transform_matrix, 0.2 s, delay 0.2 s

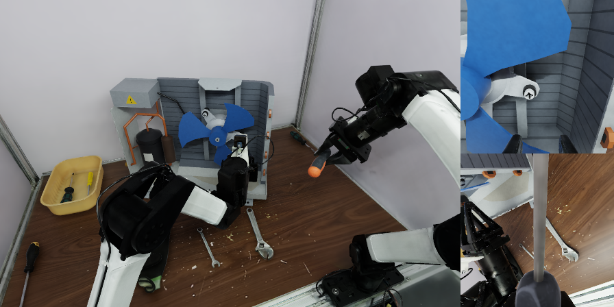R 202 -272 277, 44 35 -83, -67 -49 -56, 25. L 392 -134 188, 89 -46 2, -46 -89 1, 30. Camera -191 114 657, 76 -27 -59, -34 -94 0
right matrix: 0.602 -0.667 0.439 0.202 -0.798 -0.490 0.350 -0.272 -0.019 -0.561 -0.827 0.277; gripper: 0.025
left matrix: -0.014 -0.463 0.886 0.392 0.018 -0.886 -0.463 -0.134 1.000 0.009 0.020 0.188; gripper: 0.030

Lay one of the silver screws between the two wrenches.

right matrix: 0.602 -0.667 0.439 0.202 -0.799 -0.490 0.350 -0.273 -0.019 -0.561 -0.827 0.277; gripper: 0.000
left matrix: 0.003 -0.433 0.901 0.431 -0.007 -0.901 -0.433 -0.144 1.000 -0.005 -0.006 0.181
